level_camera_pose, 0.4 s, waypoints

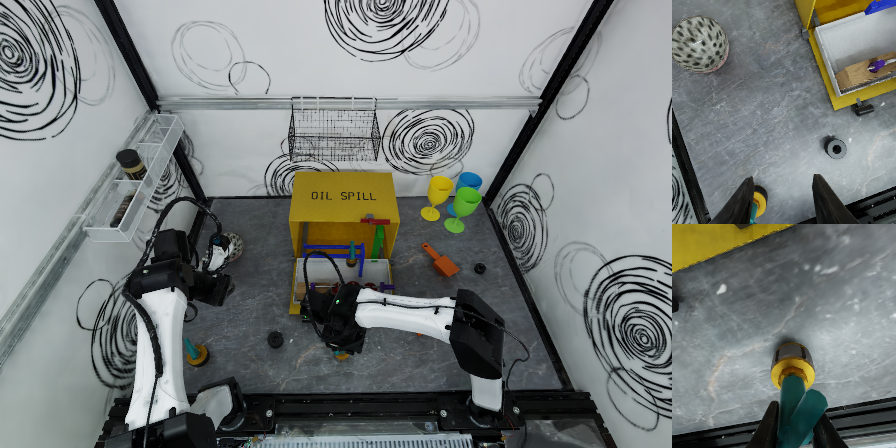R 27 825 265, -1 100 -1, 96 1 -27, 24. L -268 670 355, 15 89 44, 95 0 -33, 42. Camera 901, 1 77 64, 100 -1 0
R507706316499600499596501473024 L433668339515589544595500467042

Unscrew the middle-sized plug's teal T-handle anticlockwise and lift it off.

R507707316500600499599500489023 L433668339515588544595500467042
